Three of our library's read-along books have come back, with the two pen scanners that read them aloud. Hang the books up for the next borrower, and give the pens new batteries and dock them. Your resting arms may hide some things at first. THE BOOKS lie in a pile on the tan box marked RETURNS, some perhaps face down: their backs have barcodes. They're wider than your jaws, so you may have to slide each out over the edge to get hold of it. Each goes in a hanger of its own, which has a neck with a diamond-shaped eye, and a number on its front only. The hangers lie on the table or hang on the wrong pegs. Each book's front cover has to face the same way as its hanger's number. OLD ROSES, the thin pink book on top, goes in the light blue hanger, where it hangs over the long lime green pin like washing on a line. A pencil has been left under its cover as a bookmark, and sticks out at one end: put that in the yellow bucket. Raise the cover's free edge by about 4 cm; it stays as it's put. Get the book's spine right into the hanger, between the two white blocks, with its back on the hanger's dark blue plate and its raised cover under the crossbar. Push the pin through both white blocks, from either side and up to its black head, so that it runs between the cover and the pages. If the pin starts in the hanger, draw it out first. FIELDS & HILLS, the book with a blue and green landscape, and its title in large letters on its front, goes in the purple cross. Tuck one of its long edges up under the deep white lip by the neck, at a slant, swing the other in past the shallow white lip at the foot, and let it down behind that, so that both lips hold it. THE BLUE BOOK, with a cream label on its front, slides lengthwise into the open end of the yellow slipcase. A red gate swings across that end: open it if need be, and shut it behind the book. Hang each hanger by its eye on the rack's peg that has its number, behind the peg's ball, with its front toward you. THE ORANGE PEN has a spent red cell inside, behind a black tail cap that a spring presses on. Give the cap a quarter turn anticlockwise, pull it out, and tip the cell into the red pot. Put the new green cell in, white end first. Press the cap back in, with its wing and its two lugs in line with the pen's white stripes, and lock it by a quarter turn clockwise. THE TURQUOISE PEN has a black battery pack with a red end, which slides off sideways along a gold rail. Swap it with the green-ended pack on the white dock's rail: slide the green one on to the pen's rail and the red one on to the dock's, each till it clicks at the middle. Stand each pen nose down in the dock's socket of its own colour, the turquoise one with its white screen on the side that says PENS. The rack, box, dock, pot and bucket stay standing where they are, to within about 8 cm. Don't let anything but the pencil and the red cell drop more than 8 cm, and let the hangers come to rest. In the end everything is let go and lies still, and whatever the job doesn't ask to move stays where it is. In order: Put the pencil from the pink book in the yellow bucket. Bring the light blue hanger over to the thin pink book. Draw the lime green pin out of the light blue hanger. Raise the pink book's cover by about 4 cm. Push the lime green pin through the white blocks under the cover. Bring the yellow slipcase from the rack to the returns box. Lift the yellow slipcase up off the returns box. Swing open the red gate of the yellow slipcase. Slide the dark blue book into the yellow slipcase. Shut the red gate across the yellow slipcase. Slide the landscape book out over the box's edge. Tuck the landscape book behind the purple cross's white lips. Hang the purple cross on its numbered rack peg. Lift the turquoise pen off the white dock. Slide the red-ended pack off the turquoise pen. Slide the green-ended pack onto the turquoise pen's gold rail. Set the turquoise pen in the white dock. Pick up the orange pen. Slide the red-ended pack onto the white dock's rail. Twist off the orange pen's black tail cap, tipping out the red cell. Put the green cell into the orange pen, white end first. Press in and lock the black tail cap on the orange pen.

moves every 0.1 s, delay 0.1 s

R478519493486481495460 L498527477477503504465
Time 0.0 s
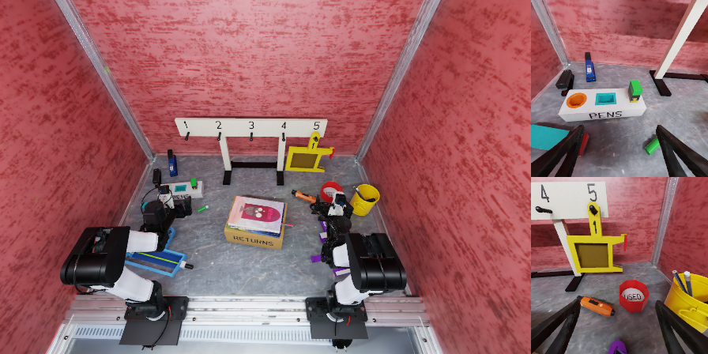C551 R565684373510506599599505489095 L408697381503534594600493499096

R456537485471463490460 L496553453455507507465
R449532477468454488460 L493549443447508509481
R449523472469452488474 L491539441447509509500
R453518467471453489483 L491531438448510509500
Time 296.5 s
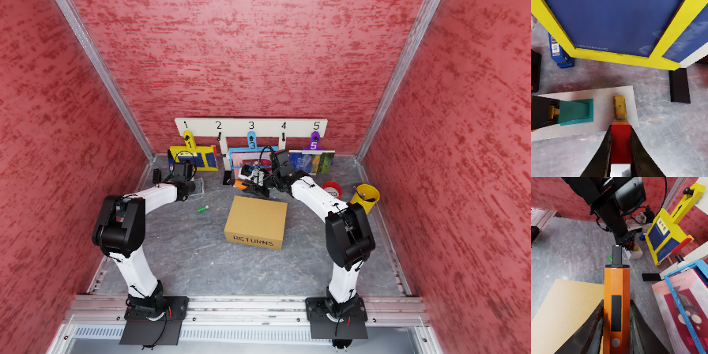C551 R479671375416551519511482598028 L418704402495576565599498511020

hold
hold
hold
hold
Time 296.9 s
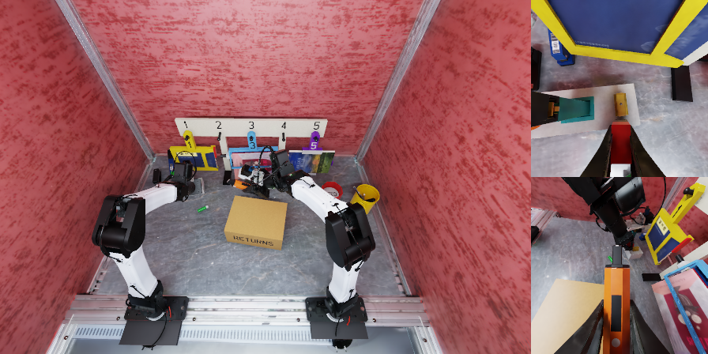C551 R479671375416551519511482598028 L418705401494577564599498511020

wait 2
L501499500
L500500500
L502500492
L503499486
L503499484
L502497484501501500490
L503497486
L503499486
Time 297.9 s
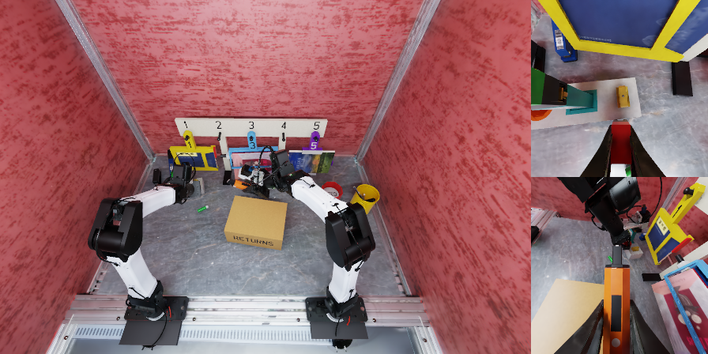C551 R479671375416551519511482598028 L418704397494577564599499511020

L504499488
L503499491
L503499496
L502499500
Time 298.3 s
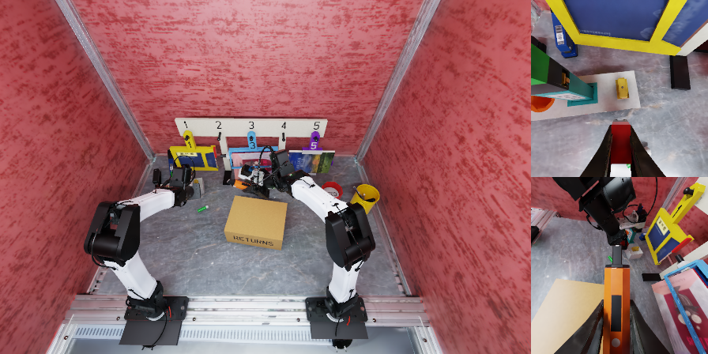C551 R479671375416551519511482598028 L418704394494577563599499510020

L501499502
L501499504
L501500504
L501499504
L501500503
L501500503
L501501503
L501500503
L501501503
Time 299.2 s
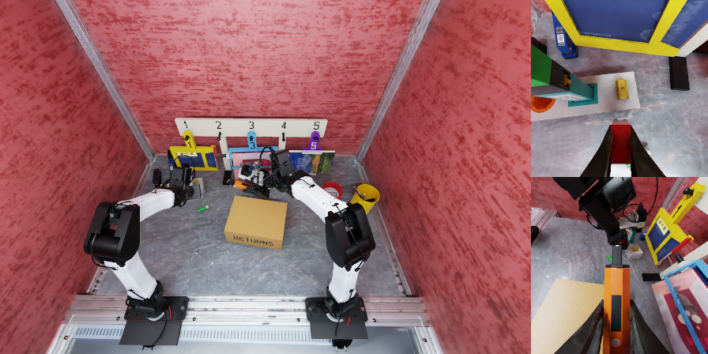C551 R479671375416551519511482598028 L418703395494577564599499510020

L501501502
L501502501
L501503501
L501503500
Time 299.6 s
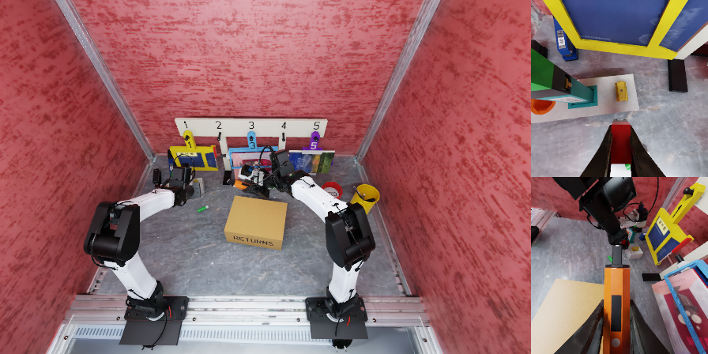C551 R479671375416551519511482598028 L418703395494576565599499510020

L501503499
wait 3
L502501501499501499490
L503502503
L503501505
